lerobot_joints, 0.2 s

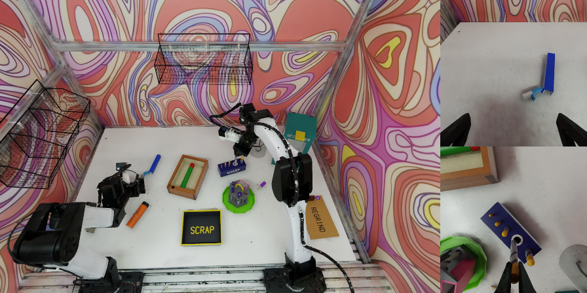R joints 15 129 123 -72 -15 -48, 455 -139 129, 12 30 -95, 90 -44 -3, 9. L joints -1 89 20 42 -4 1, 375 313 68, 89 7 -46, 6 -100 -4, 90. Camera -124 -49 874, 64 -2 -77, -3 -100 0
{"right_j1.pos": 14.8, "right_j2.pos": 128.5, "right_j3.pos": 122.6, "right_j4.pos": -72.1, "right_j5.pos": -15.2, "right_j6.pos": -47.8, "right_grip.pos": 10, "left_j1.pos": -1.4, "left_j2.pos": 88.8, "left_j3.pos": 20.1, "left_j4.pos": 42.0, "left_j5.pos": -4.0, "left_j6.pos": 0.9, "left_grip.pos": 100}

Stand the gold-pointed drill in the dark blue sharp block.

{"right_j1.pos": 14.6, "right_j2.pos": 127.8, "right_j3.pos": 122.4, "right_j4.pos": -71.0, "right_j5.pos": -15.3, "right_j6.pos": -47.9, "right_grip.pos": 0, "left_j1.pos": -1.4, "left_j2.pos": 88.8, "left_j3.pos": 20.1, "left_j4.pos": 42.0, "left_j5.pos": -4.0, "left_j6.pos": 0.9, "left_grip.pos": 100}
